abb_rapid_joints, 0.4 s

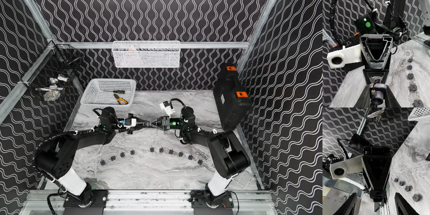R joints 23 97 45 50 -67 59, 298 -11 226, -1 100 -1, 48 0 -88, 57. L joints -23 96 44 50 68 30, 298 16 222, 0 -100 -2, -89 1 -45, 22. Camera -125 -62 879, 63 0 -78, 0 -100 0
T_ROB_R: MoveAbsJ [23.3,96.7,45.5,49.9,-67.3,59.4], vmax, fine, tool0;
T_ROB_R: g_MoveTo 56.7;
T_ROB_L: MoveAbsJ [-23.1,96.5,44.1,49.9,68.0,29.9], vmax, fine, tool0;
T_ROB_L: g_MoveTo 21.9;

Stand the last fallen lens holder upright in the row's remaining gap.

T_ROB_R: MoveAbsJ [24.5,97.3,46.0,50.0,-65.2,59.9], vmax, fine, tool0;
T_ROB_R: g_MoveTo 57.3;
T_ROB_L: MoveAbsJ [-23.2,97.2,44.4,52.9,67.9,28.9], vmax, fine, tool0;
T_ROB_L: g_MoveTo 17.4;
